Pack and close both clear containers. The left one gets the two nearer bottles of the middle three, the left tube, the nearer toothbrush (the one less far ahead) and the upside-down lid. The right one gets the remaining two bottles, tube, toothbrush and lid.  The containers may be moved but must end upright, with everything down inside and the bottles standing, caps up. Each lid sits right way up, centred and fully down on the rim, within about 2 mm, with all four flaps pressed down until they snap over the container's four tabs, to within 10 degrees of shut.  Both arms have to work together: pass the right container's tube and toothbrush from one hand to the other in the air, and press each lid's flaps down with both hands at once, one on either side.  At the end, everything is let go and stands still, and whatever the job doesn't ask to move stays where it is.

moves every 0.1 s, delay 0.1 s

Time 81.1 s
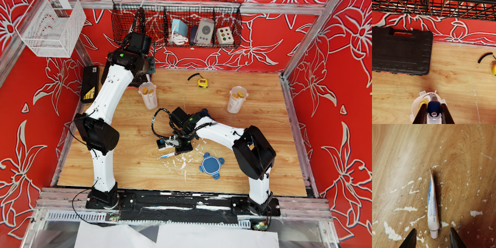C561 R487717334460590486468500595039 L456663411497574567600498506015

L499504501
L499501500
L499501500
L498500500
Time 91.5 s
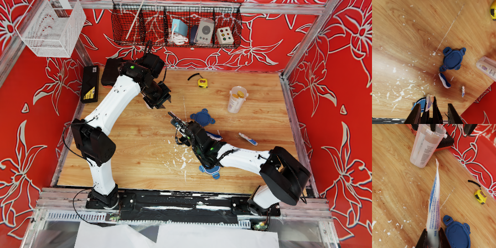C561 R497696358460545580566454559014 L480678371536592515572462558029

R501481506506506507490 L504502496
R501482506506505507490 L504502496
R500482506506505506490 L504502496
R500483505505504506490 L504501497
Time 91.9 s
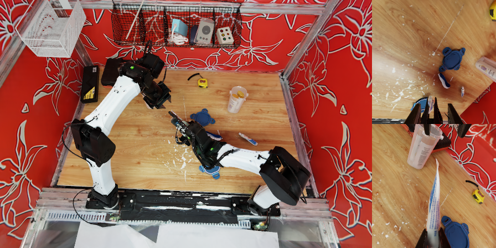C561 R497695359461543582569454557014 L480678371536592515572462558029

R500487503504503504490 L504501498
R500490502503502503490 L503500498
R500493501
R500495500
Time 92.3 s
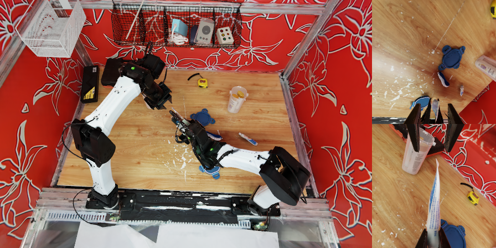C561 R497692360463538584572454553014 L481678371538591514571461559029

R500497500
hold
hold
hold
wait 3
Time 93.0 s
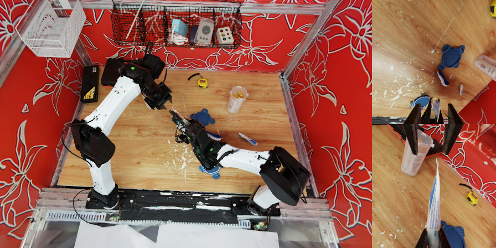C561 R497691360463538585572455552014 L481678370538591514571461559029

hold
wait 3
L503501500500503503500
L506501499501506506500
L509502499502506506500
